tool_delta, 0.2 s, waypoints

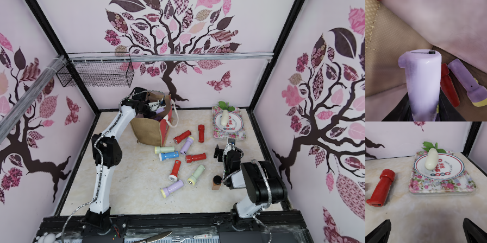R 236 824 493, 7 34 94, 100 3 -8, 93. L -185 745 703, 32 78 54, 33 44 -83, 34. Camera 913, -1 77 64, 100 1 0

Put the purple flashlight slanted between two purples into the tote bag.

R500500500 L464526535481498499466
